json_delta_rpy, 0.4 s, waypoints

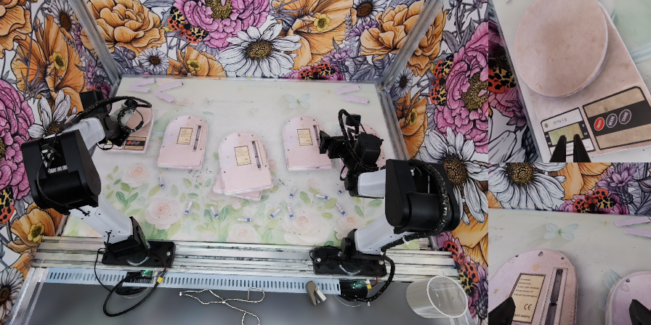R 388 -289 115, 94 19 -30, 18 -98 -5, 93. L 387 440 92, 56 18 -81, -37 -82 -44, 7. Camera -167 -12 842, 51 2 -86, 4 -100 0

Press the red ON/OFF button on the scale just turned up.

{"right": {"position": {"x": 0.1, "y": 0.1, "z": 0.3}, "rotation": {"roll": 0.0, "pitch": -0.1, "yaw": 0.0}}, "left": {"position": {"x": 0.2, "y": -3.5, "z": -18.2}, "rotation": {"roll": -11.3, "pitch": 10.5, "yaw": 15.6}, "grip": 0.00}}
